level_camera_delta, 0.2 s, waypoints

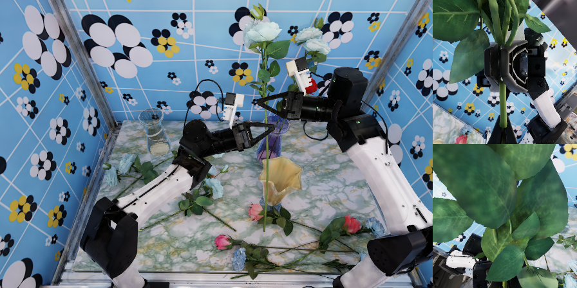R 120 409 479, -97 6 25, 22 66 71, 3. L 135 454 435, 95 -28 12, -10 -67 -74, 2. Camera 888, 0 77 64, 100 0 0

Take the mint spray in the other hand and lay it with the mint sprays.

R500500500499500500531 L500501500499500500498
